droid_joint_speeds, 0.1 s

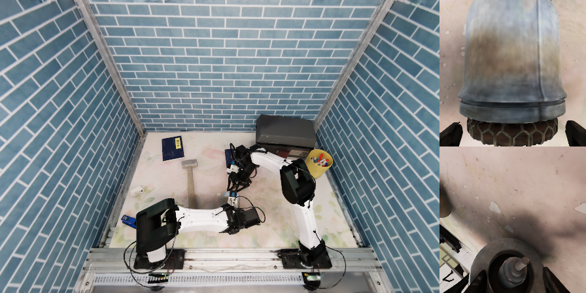R joints 30 129 99 -68 -37 8, 292 -12 58, -40 46 -79, 22 -79 -58, 53. L joints -74 99 60 -40 -27 -66, 164 5 62, 49 -4 -87, -9 -100 -1, 94. Camera -119 65 897, 64 -1 -77, -1 -100 1

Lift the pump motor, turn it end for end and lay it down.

[0.04, 0.01, -0.07, 0.11, 0.00, 0.04, 0.45, 0.04, 0.06, -0.05, 0.13, 0.01, 0.05, 0.01]
